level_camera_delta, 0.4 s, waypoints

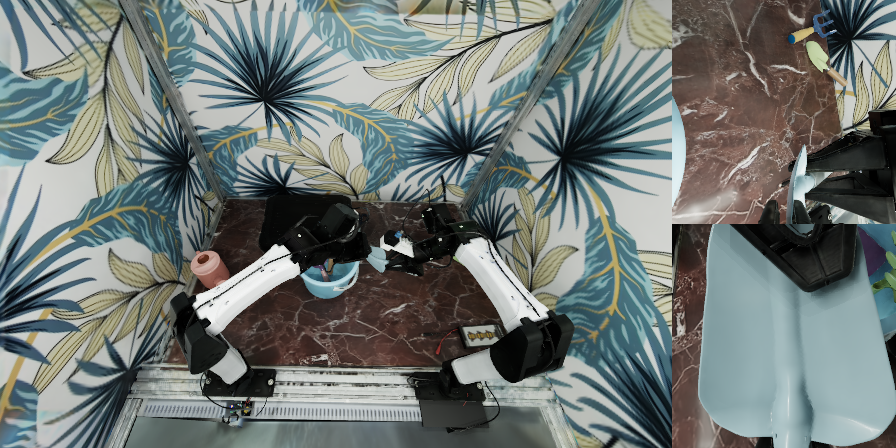R 168 645 367, -72 70 4, 9 3 100, 18. L 100 591 380, 66 65 36, 74 -64 -20, 8. Camera 886, 2 78 62, 100 -3 0

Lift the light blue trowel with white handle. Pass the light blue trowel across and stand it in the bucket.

R500500500500500500534 L501499499500500500492
